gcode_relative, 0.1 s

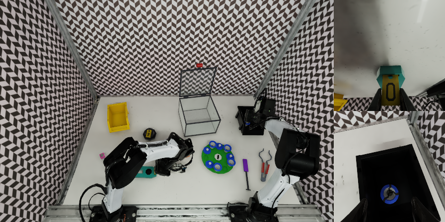R 476 -420 109, 68 -16 -72, -23 -97 0, 59. L 190 118 53, 2 44 -90, -100 6 1, 25. Camera -117 62 886, 63 1 -77, 0 -100 -1

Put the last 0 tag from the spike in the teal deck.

T1 G91 G1 X0.0 Y0.0 Z0.0 A0.0 B0.0 C0.0 S59.6
T2 G91 G1 X0.0 Y0.0 Z0.0 A0.0 B0.0 C0.0 S21.9
